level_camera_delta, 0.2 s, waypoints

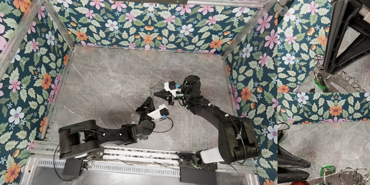R 97 692 297, -99 15 7, 7 2 100, 1. L 60 691 266, 23 6 97, 60 78 -19, 9. Camera 884, 0 91 41, 100 0 0

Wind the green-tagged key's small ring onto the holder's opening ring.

R500500500501499499499 L498495506501491492499
